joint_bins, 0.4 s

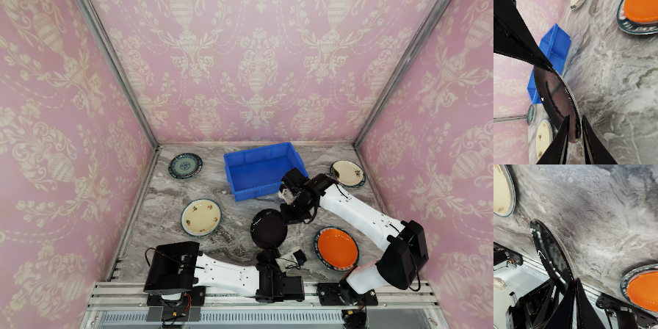R joints 37 88 75 -68 -15 24, 210 -90 148, -6 30 -95, 24 -92 -30, 4. L joints -91 100 60 -32 -59 -11, 132 -43 109, 85 -20 -49, -53 -43 -73, 19. Camera -115 51 893, 63 0 -78, 0 -100 0

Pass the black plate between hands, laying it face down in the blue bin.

128 128 128 129 128 129 0 128 129 129 127 129 127 0
